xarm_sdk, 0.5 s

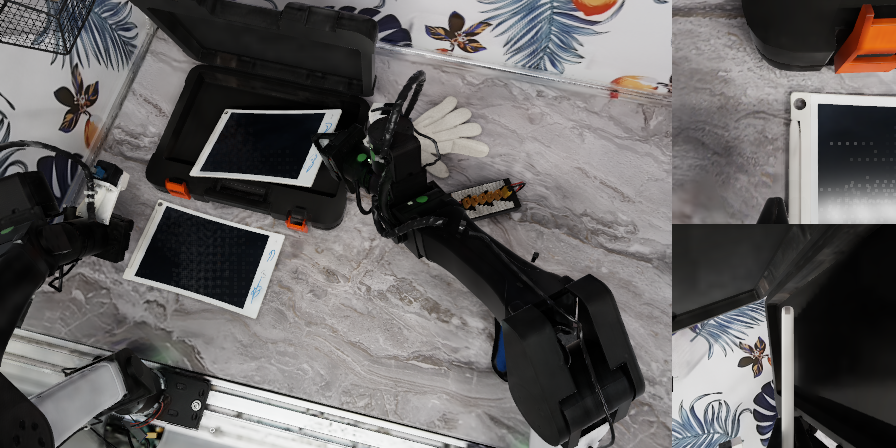R 440 119 132, 48 79 -38, -12 -37 -92, 5. L 248 419 47, 50 -4 -87, -7 -100 1, 0. Camera 93 9 752, 32 8 -94, 23 -97 0
right.set_servo_cartesian([440.2, 119.1, 131.7, -112.3, -4.6, -29.6])
right.set_gripper_position(42)
left.set_servo_cartesian([248.4, 419.3, 46.7, 179.2, -29.9, -3.5])
left.set_gripper_position(0)

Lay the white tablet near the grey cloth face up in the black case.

right.set_servo_cartesian([474.1, 155.8, 130.8, -109.4, -8.6, -31.6])
right.set_gripper_position(0)
